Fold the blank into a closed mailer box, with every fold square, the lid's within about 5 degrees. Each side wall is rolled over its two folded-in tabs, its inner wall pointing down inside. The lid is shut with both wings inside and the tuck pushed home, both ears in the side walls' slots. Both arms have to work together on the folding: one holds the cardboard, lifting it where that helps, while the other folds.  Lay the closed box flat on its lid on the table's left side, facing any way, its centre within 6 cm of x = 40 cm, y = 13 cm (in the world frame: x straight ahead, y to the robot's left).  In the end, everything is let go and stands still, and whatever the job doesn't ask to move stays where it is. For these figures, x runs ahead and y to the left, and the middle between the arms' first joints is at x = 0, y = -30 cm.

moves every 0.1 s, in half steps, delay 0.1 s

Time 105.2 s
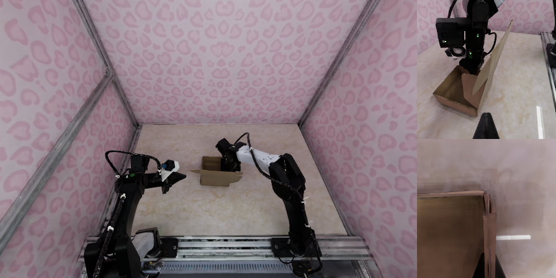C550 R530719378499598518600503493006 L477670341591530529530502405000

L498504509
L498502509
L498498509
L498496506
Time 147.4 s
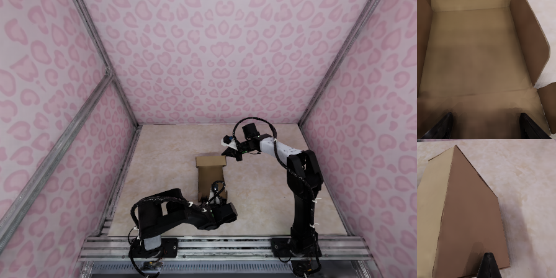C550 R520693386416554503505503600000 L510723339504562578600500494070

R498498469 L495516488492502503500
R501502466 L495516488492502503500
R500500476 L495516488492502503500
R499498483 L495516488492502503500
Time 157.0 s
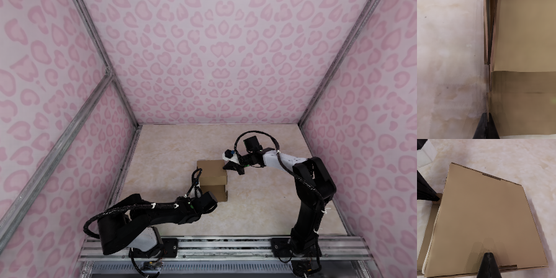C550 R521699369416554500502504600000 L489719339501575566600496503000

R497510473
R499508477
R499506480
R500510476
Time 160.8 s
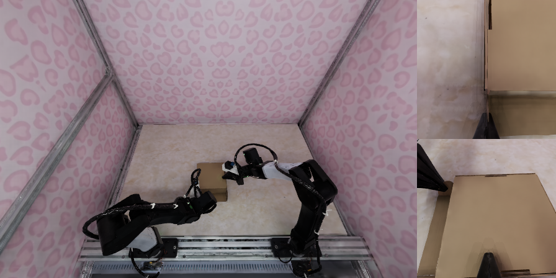C550 R520708361415552501502501600000 L489719339501575567600495503000

R505520497495502496500 L497504497
R505518497497502495500 L497504497
R507518498495502493500 L497504497
R507518498495504493500 L497504497
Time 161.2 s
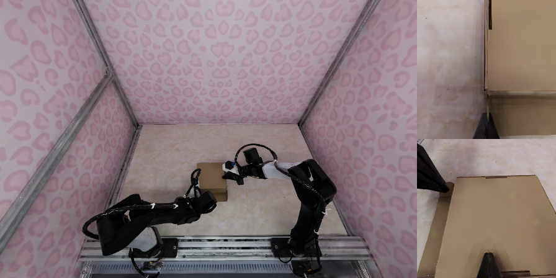C550 R520708361414550500501501600000 L489719339501575567600495503000

R507516498497504492500 L497504497
R506516500498504493500 L498502499
R507516501498504493500
R507516501498504493500
R508516499497504492500
R508516499497504492500
R507516501498504493500
R507514501498504493500
R507516501498504493500 L497502497500500497500
R507516501498504493500 L496502499501500493500
R507516501498504493500 L496502499501500493500
R507516501498504493500 L496502499
R507516501498504493500 L496502499500500500514
R508516499498504493500 L496502499499500502511
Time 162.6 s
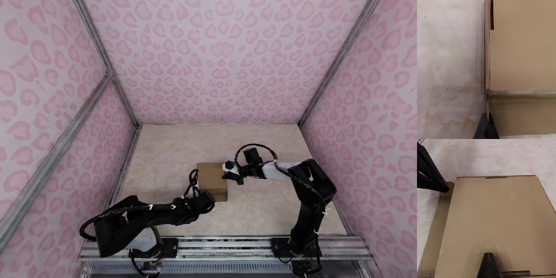C550 R520708361414550500501501600000 L488719339503575567600493503005

R508516499498504493500 L500500500500498500507
R507516498497504492500 L510490506504498495500
R507516498497504492500 L513488509505498494500
R508516499497504492500 L513488509505498494500
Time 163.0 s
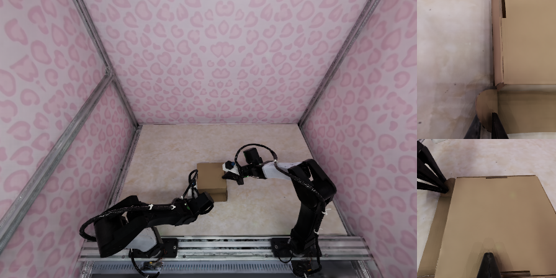C550 R520708361414550500501501600000 L486721338501576565600496503012

R507516501498504493500 L512488508504498495510
R507516501498504493500 L512488508504498495510
R507516501498504493500 L511490509504498495506
R507516501498504493500 L505494507
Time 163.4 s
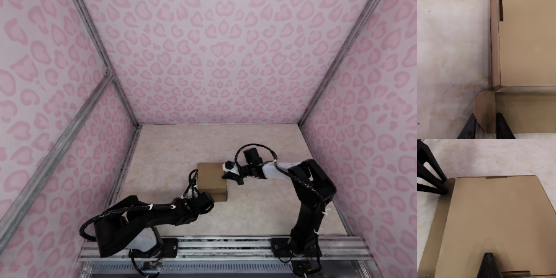C550 R520708361414550500501501600000 L487720339502576565600494504022

R507516501498504493500 L502496504
R507516501498504493500
R507516501498504493500
R508516499498504493500
R508516499497504492500
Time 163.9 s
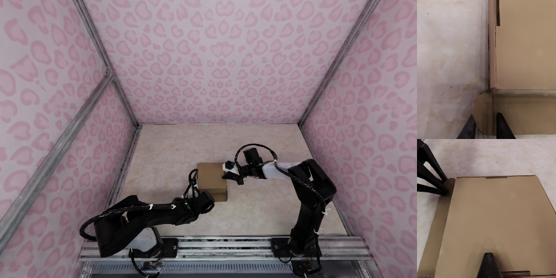C550 R520708361414550500501501600000 L487720339502575566600493504022

R507516498497504492500
R507516498497504492500
R507516501498504493500
R507514501498504493500
R507516501498504493500
R507516501498504493500
R507516501498504493500
R507516501498504493500
R507516501498504493500
R507516501498504493500
R508516499498504493500 L508500499500500503500
R508516499497504492500 L514500499500500506500
R508516499497504492500 L517502499499500510500
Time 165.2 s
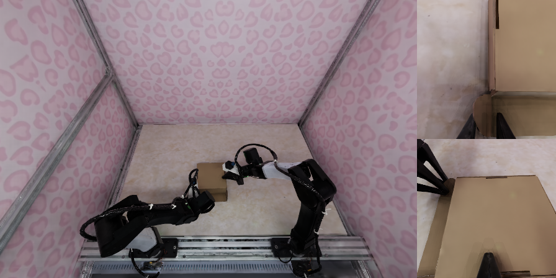C550 R520708361414550500501501600000 L489719340502574567600493504022

R508516499498504493500 L514504496498500511500
R507514501498504493500 L505506494498500511500
R507514501498504493500 L504506493498500511500
R507514501498504493500 L505506494498500511500
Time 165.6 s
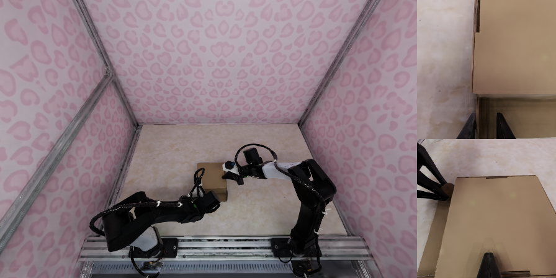C550 R520708361414550500501501600000 L492719340499574567600497504022

R507514501498504493500 L508506494496500510500
R507514501498504493500 L507506492498500506500
R507514501498504493500 L507506492
R507514501498504493500 L507504492
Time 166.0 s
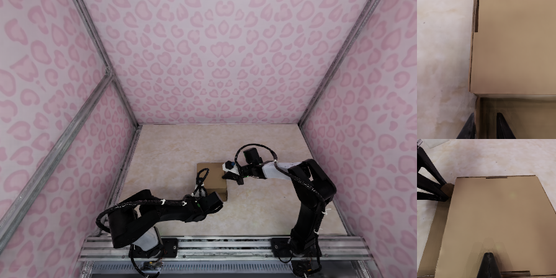C550 R520708361414550500501501600000 L492719340495574567600503505022

R507514501498504493500 L507504492
R507514501498504493500 L507504492
R507514501498504493500 L507504492
R507516501498504493500 L508504494
R507514501498504493500 L507504495
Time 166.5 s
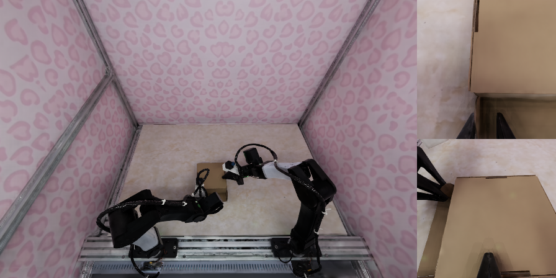C550 R520708361414550500501501600000 L492719340495574567600503505022

R507514501498504493500 L507504495
R507516501498504493500 L507504495
R507516501498504493500 L505504497
R507516501498504493500 L505504497
R507514501498504493500 L505504497
R507516501498504493500 L504504498
R507514501498504493500 L504504498
R507516501498504493500 L504502498
R507514501498504493500 L504502498
R507514501498504493500 L504502498
R507514501498504493500
R507516501498504493500
R507514501498504493500
R507516501498504493500
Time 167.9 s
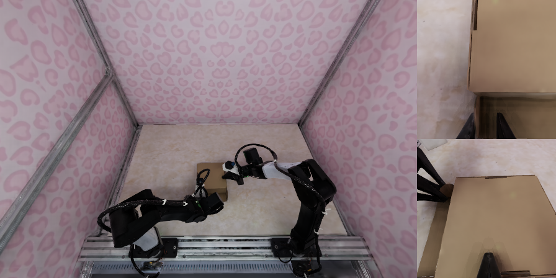C550 R520708361414550500501501600000 L492719340495574567600503505022

R507514501498504493500 L496500499
R507514501498504493500 L490500499
R507514501498504493500 L484500500
R507514501498504493500 L484500500
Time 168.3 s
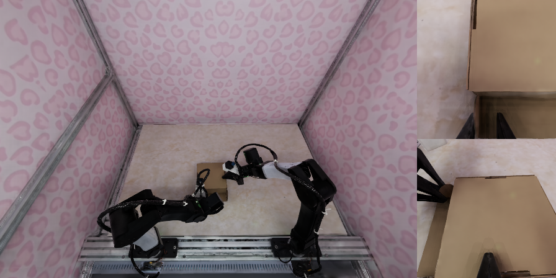C550 R520708361414550500501501600000 L492720339495574567600502504023

R507514501498504493500 L486500501
R507516501498504493500 L486498501
R506514500498504493500 L486498501
R507516501498504493500 L486498501
R507514501498504493500 L486498501
R507514501498504493500 L486498501
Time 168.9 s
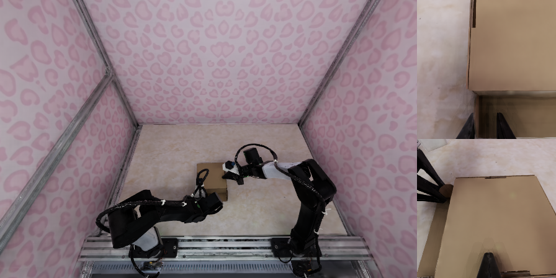C550 R520708361414550500501501600000 L492720339497575566600501504023

R507514501498504493500 L486498501
R507514501498504493500 L487498502
R507514501498504493500 L487498502
R506514500498504493500 L489498504
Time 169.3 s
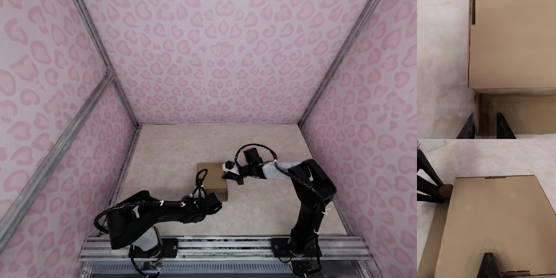C550 R520708361414550500501501600000 L492720339498576566600500503023

R507514501498504493500 L490498502
R507514501498504493500 L490498502
R507516501498504493500 L490498502
R507516501498504493500 L490498502
R507516501498504493500 L490498502
R507514501498504493500 L490498502
R506516500498504493500 L493498502
R506514500498504493500 L496498502
R507514501498504493500
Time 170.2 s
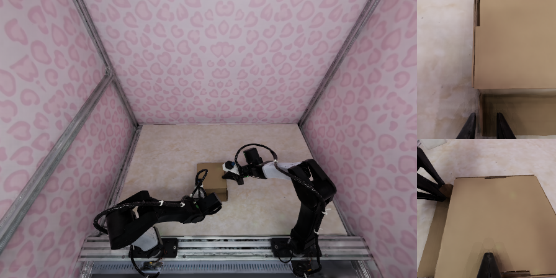C550 R520708361414550500501501600000 L491720339497575566600502503023

R507516501498504493500
R507514501498504493500
R506516500498504493500
R507514501498504493500 L492500501
R506514500498504493500 L482500500
R507514501498504493500 L475500502
R507514501498504493500 L477500501
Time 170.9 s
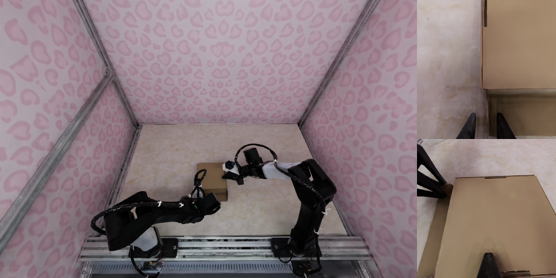C550 R520708361414550500501501600000 L488720339495575567600503504023

R507514501498504493500 L485502502
R506516500498504493500 L494502500
R507516501498504493500
R506514500498504493500 L507502501
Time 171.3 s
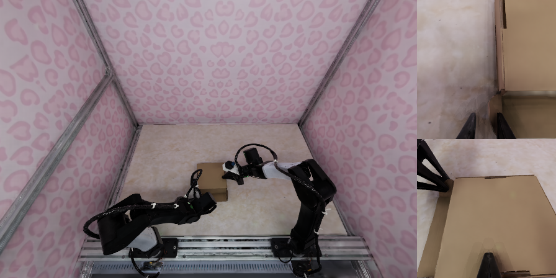C550 R520708361414550500501501600000 L485719339495574567600503504023

R507514501498504493500 L507502501
R507516501498504493500 L513502501
R507516501498504493500 L517504499
R507514501498504493500 L521504497
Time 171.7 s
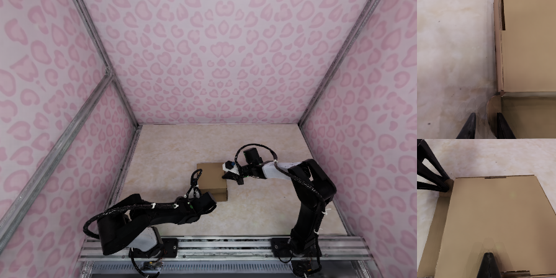C550 R520708361414550500501501600000 L486719339495574567600503504023

R506514500498504493500 L525504498
R507516501498504493500 L524502500
R507514501498504493500 L523498501
R507514501498504493500 L519498503
